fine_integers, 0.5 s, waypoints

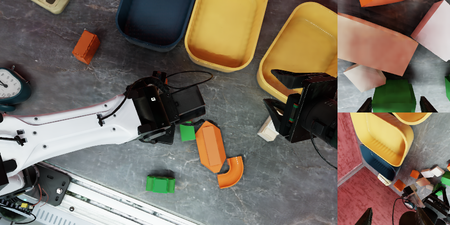R 337 -115 226, 39 59 -71, -76 -23 -61, 49. L 208 71 31, -1 -1 -100, 21 -98 1, 57. Camera 154 22 743, 14 4 -99, 36 -93 2
33663,-11475,22618,-20040,12498,-252,4908,20842,7052,3086,31150,3349,-130,5748

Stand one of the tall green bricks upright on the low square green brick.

33664,-11473,22625,-20027,12480,-254,4956,20959,7158,3084,31190,3372,-39,5436
